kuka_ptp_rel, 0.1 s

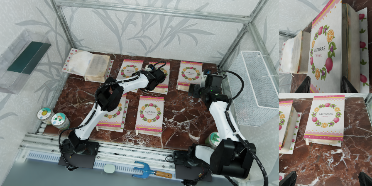R joints -3 67 50 -28 1 0, 341 -321 188, 70 -3 -72, -5 -100 0, 93. L joints -45 141 118 -53 -61 -16, 462 47 97, 68 53 -50, -3 -67 -74, 45. Camera -183 -19 918, 54 3 -84, 9 -100 2

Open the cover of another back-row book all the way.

L: PTP_REL {A1 -0.03, A2 0.13, A3 0.20, A4 -0.13, A5 -0.19, A6 -0.09}
L: GRIP(44.4)
